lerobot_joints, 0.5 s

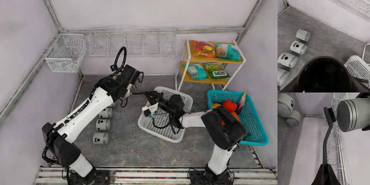R joints 31 106 46 62 -21 -91, 393 7 209, 61 79 4, -6 -1 100, 8. L joints -39 92 98 -57 -32 -53, 373 127 298, 73 8 -68, 33 -91 25, 65. Camera -120 39 852, 63 2 -78, 1 -100 -2
{"right_j1.pos": 31.4, "right_j2.pos": 105.8, "right_j3.pos": 46.3, "right_j4.pos": 61.7, "right_j5.pos": -21.4, "right_j6.pos": -91.4, "right_grip.pos": 9, "left_j1.pos": -38.6, "left_j2.pos": 91.9, "left_j3.pos": 97.6, "left_j4.pos": -57.5, "left_j5.pos": -31.7, "left_j6.pos": -53.4, "left_grip.pos": 70}

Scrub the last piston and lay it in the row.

{"right_j1.pos": 32.3, "right_j2.pos": 107.6, "right_j3.pos": 48.4, "right_j4.pos": 62.6, "right_j5.pos": -22.1, "right_j6.pos": -90.5, "right_grip.pos": 0, "left_j1.pos": -38.6, "left_j2.pos": 91.9, "left_j3.pos": 97.6, "left_j4.pos": -57.5, "left_j5.pos": -31.5, "left_j6.pos": -53.4, "left_grip.pos": 54}
